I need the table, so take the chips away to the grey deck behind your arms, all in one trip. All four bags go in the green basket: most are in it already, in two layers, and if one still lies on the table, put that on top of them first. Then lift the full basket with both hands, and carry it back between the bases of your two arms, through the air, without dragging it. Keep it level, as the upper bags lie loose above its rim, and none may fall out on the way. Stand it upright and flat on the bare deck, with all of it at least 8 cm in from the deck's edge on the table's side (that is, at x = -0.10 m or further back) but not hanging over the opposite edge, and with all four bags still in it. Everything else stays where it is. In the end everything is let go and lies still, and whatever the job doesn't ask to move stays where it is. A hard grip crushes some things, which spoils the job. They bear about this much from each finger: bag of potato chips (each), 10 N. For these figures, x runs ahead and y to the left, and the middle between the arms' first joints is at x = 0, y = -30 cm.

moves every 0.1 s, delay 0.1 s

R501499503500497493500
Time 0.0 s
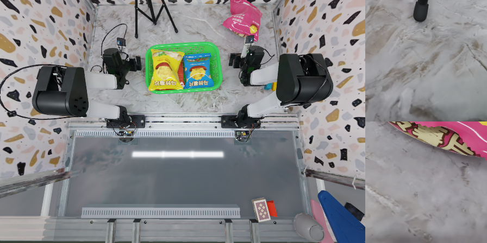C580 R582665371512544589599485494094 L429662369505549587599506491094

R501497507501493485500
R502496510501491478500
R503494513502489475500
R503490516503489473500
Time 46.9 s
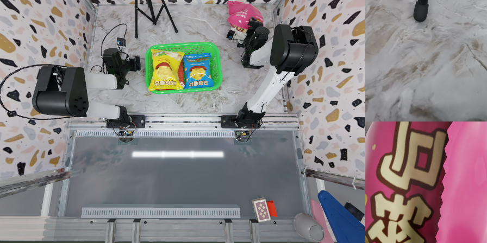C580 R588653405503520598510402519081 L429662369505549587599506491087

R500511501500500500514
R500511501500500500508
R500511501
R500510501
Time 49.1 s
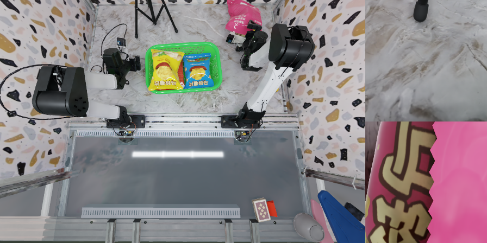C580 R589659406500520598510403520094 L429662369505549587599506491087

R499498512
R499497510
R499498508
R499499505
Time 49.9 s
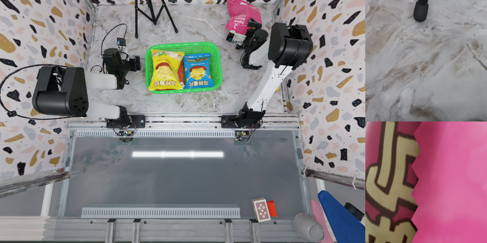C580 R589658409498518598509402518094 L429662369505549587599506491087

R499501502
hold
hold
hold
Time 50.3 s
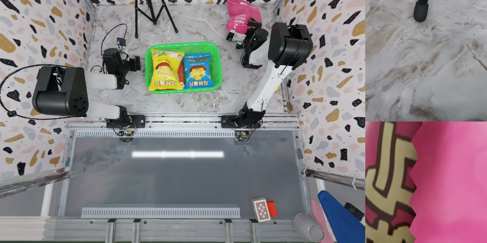C580 R589658409498519598508402519094 L429662369505549587599506491087

hold
R499500502499499500500
R499501504499497500500
R499500504
R500500502
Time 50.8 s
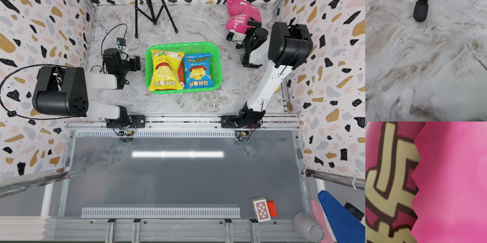C580 R589658410497519598508402520094 L429662369505549587599506491087

hold
hold
hold
R501500500500500500495
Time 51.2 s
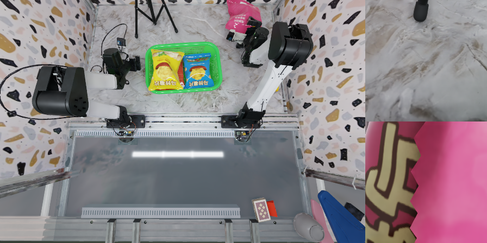C580 R589658410495520598508402520094 L429662369505549587599506491087

R501500500500500500495
hold
hold
hold
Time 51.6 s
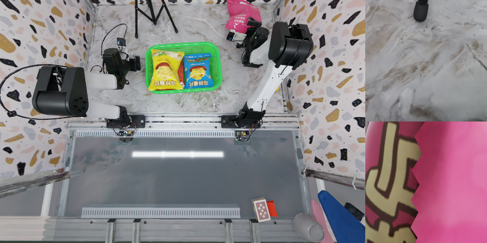C580 R589658410495520598508402520090 L429662369505549587599506491087

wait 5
R500500500501501500505
R500500500500501500505
hold
hold
hold
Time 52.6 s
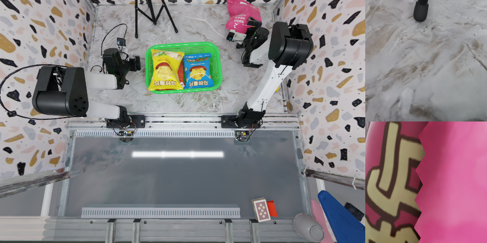C580 R589659410495520598508402520094 L429662369505549587599506491087

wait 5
R500500500501500500492
R501500500501500500492
R500500500500500500495
hold
hold
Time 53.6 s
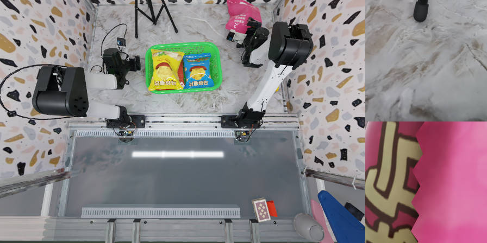C580 R589659410496520598508402520088 L429662369505549587599506491087

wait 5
R500500500500500500505
R500500500500500500505
hold
hold
hold
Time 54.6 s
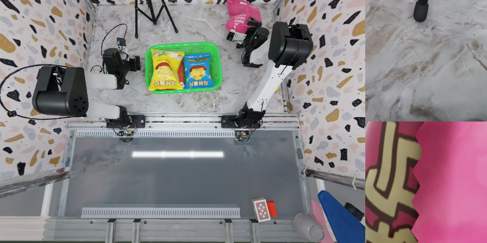C580 R589659411496519598508402520092 L429662369505549587599506491087

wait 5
R500500500500499500493
R500500500500500500493
R499500500500500500494
hold
hold
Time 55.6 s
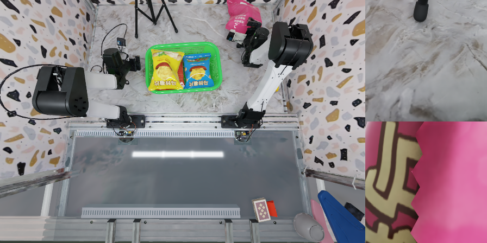C580 R589659410496520598508402520087 L429662369505549587599506491087

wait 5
R501500500500500501505
R500500500500500500505
hold
hold
hold
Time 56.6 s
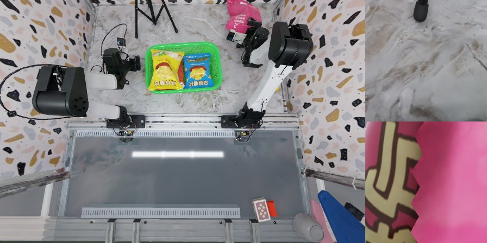C580 R589659410496520598508402520091 L429662369505549587599506491087

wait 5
R500500500500500500493
R501500500500500500492
R500500500500500500494
hold
hold
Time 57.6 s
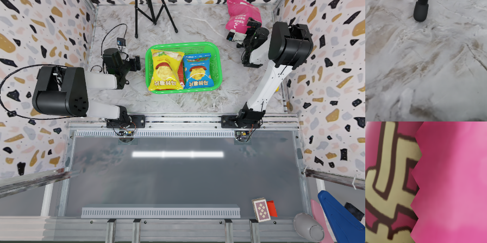C580 R589659410496520598508402520087 L429662369505549587599506491087

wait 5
R500498500
R500496500501500500500
R500493500
R500490500502500500500
R500490500
R500490500
R500490500
R500490500
R500490500
R500491500
R500491500
R500492500
R500492500
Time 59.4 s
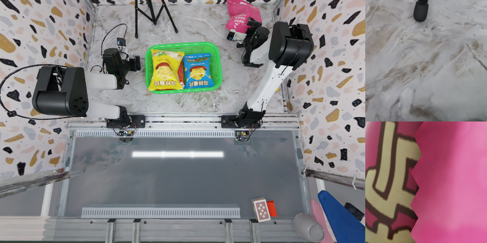C580 R589658410496520598508402520086 L429662369505549587599506491087

R500494500
R500496500
R500497500
R500497500
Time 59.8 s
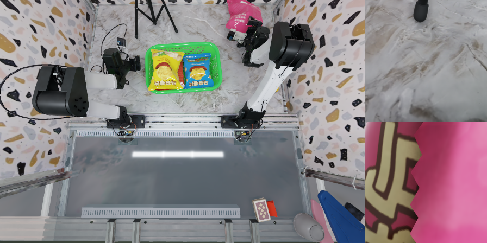C580 R589657410496520598508402520086 L429662369505549587599506491087

R500496500
R500497501
R500497501
hold
hold
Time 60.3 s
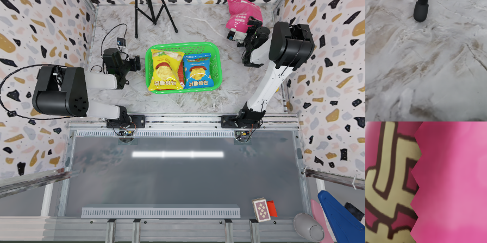C580 R589657410496518598508402519086 L429662369505549587599506491087

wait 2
R500497500
R500495500501500500500
R500488499502499501500
R499483498503499501500
R498475496503499500500
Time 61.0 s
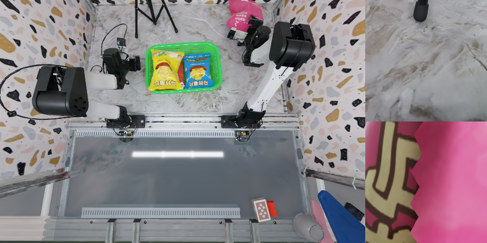C580 R589654410496516599508402517086 L429662369505549587599506491087

R496471493503499500500
R493466487503498500500
R491466481502498501500
R485470472500497501500
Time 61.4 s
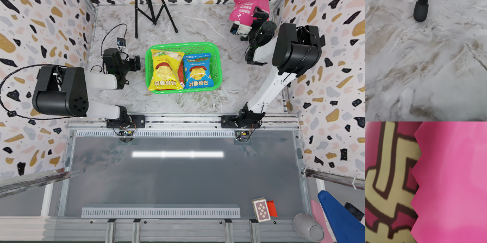C580 R589640408496508600507401508086 L429662369505549587599506491087

R479473466499495501500
R474483464497495501500
R473492465495495501500
R477502473494496501500
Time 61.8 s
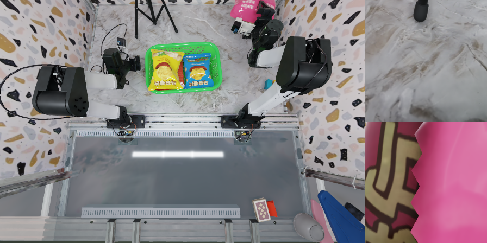C580 R583626397492502600507400502086 L429662369505549587599506491087

R477509473492496500500
R476512472492497500500
R478513473492497500500
R476513473493498500500
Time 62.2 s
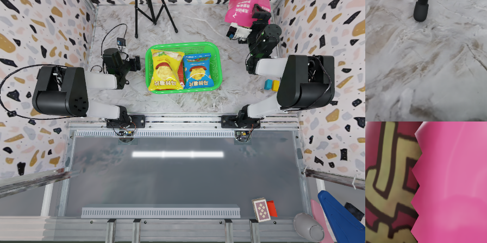C580 R574623387486503599507400504086 L429662369505549587599506491087

R475514473492498500500
R476517474492499499500
R475517474492499499500
R476518474492500499500
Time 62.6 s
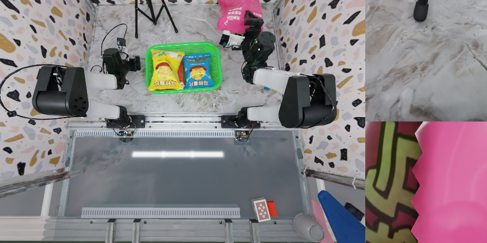C580 R562622377480504598507400505086 L429662369505549587599506491087

R478519475491500499500
R477518475491501498500
R477517474491501498500
R479518477491502497500
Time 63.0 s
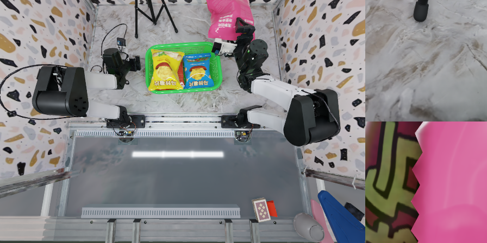C580 R553621369476505597507401507086 L429662369505549587599506491087

R480519476490502497500
R480520475489503496500
R482520477490503496500
R482522476489503495500
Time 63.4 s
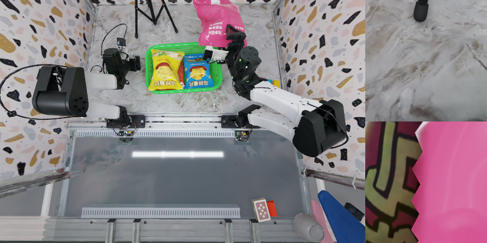C580 R543621360472508596507401510086 L429662369505549587599506491087

R483523475488504494500
R486521477489504494500
R487518478489503494500
R491515483490504494500
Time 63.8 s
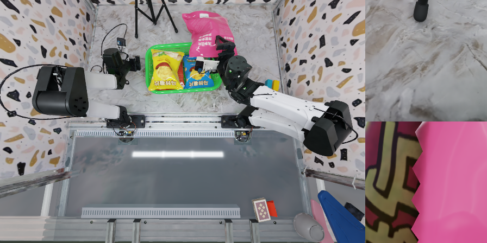C580 R534625351469516594505402518086 L429662369505549587599506491087

R492511485491505495500
R494509488493504495500
R497508491494504496500
R499508493494504495500
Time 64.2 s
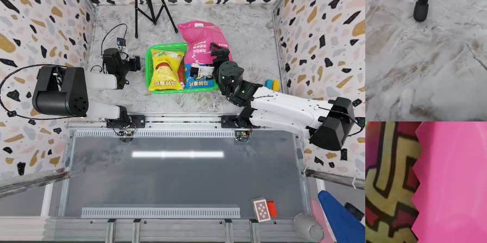C580 R530628345469523592503403525086 L429662369505549587599506491087

R498506493495503496500
R497504494496503496500
R498504495496503496500
R499504497497503496500
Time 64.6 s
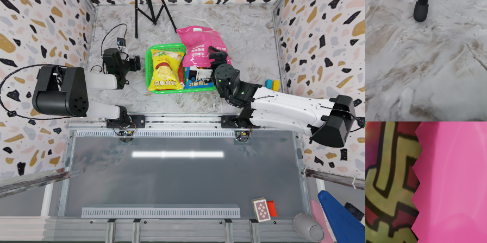C580 R528629342469526591502404528086 L429662369505549587599506491087

R499504497497503496500
R498505496496502495500
R498504497497502495500
R499503500497502495500
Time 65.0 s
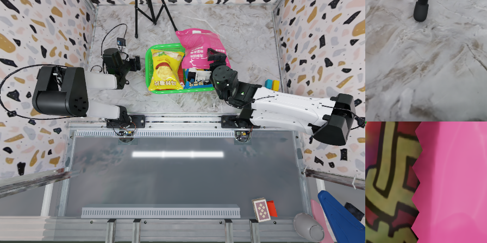C580 R527630340469528591502405530086 L429662369505549587599506491087

R501504502498503495500
R502504502498503495500
R501504502499502495500
R501503502499502495500
